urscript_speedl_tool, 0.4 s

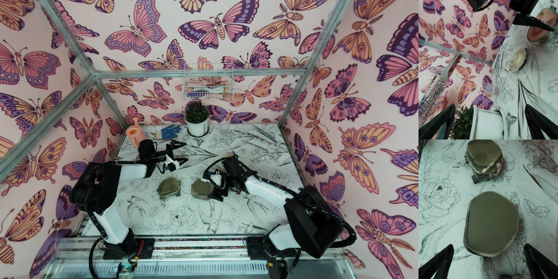R 0 722 289, -69 72 9, 15 3 99, 95. L -132 637 440, 96 8 26, 2 94 -35, 95. Camera 798, -1 77 64, 100 1 0

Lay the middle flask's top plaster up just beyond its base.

speedl(in_tool([-0.007, 0.009, 0.041, -0.02, 0.01, 0.00]), a=5) # right
rq_move(0) # right
speedl(in_tool([0.000, 0.000, 0.000, 0.00, 0.00, 0.00]), a=5) # left
rq_move(0) # left
